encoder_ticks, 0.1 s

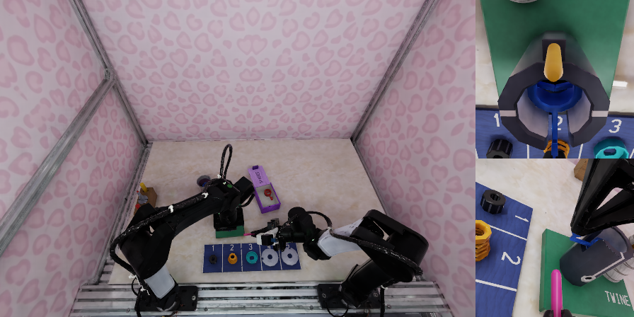R joints 42 92 19 48 -35 -49, 190 2 82, 15 92 -36, 86 6 51, 6. L joints -44 96 70 -64 1 -49, 208 95 95, -3 -1 -100, 8 -100 1, 3. Camera -115 61 884, 64 0 -77, -1 -100 -1
2525,3098,2262,2589,1645,1493,6,1545,3144,2846,1321,2064,1495,3

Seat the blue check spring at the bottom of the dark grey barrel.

2525,3098,2262,2589,1645,1493,0,1545,3150,2845,1323,2063,1500,0
